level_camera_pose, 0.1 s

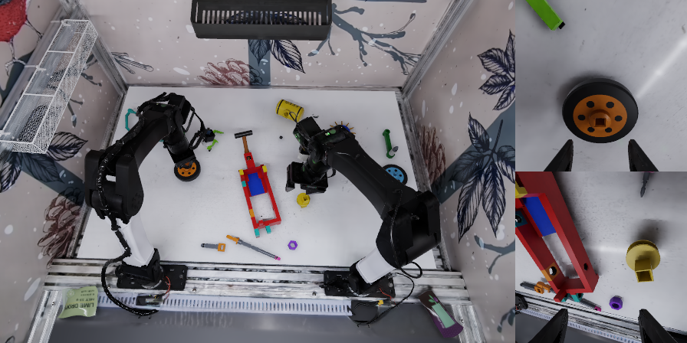R 110 777 336, -26 96 -8, 97 25 -6, 61. L -247 831 466, 0 100 1, 49 1 -87, 46. Camera 908, -1 89 45, 100 1 0
R527694334474596492597525494061 L438708367500600501549501413046

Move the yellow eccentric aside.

R532696335477594474596516475062
